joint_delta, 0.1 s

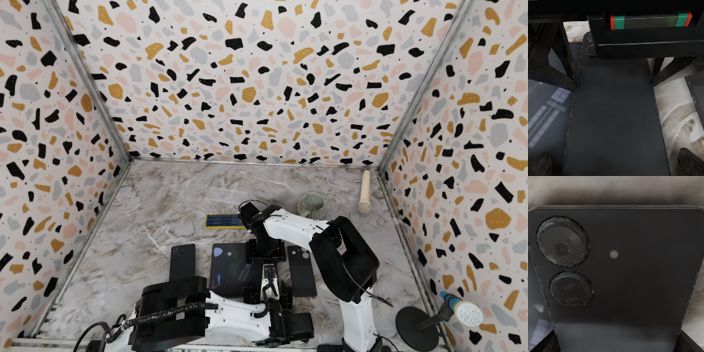R joints 42 115 78 -53 0 38, 269 -62 18, 0 -1 -100, 7 -100 1, 80. L joints -83 126 76 -36 -57 -84, 189 -68 26, 85 6 -53, 6 -100 0, 94. Camera -99 -40 831, 68 -1 -74, 1 -100 3

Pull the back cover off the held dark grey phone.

R502519489510501502480 L501502498505503500501
